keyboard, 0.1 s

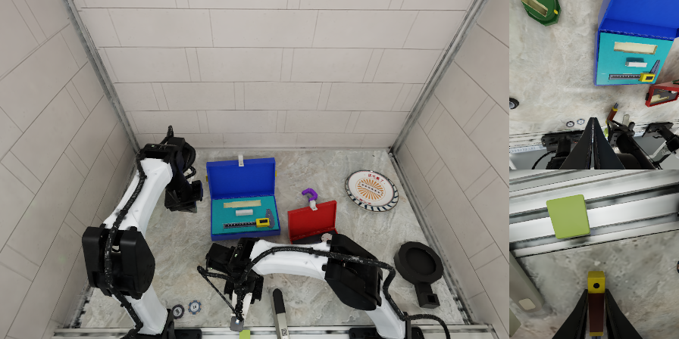R -30 859 230, -7 98 -20, -99 -4 16, 21. L -176 697 441, 18 98 5, 97 -19 13, 0. Camera 886, 1 76 65, 100 -1 0

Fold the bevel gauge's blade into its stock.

R> z17 L> a1
